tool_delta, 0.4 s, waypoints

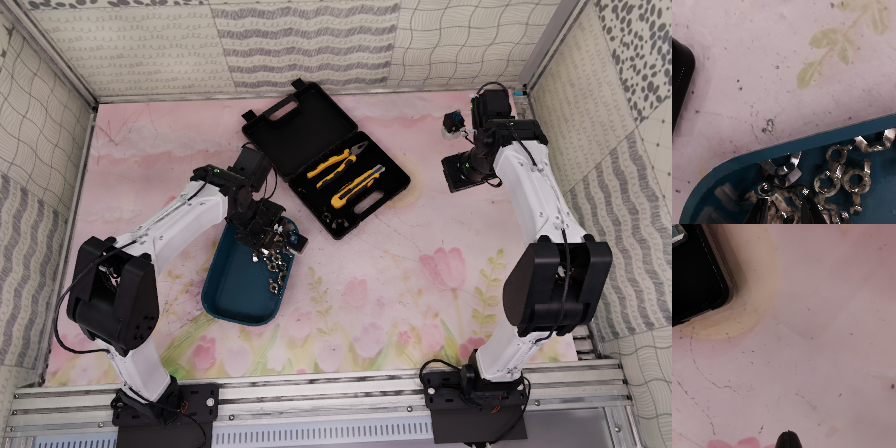R 251 785 424, -8 97 24, 95 1 30, 0. L -119 854 311, 38 92 -9, -50 13 -85, 19. Camera 924, 0 92 38, 100 0 0

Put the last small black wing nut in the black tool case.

R500500500 L499500500504492431501
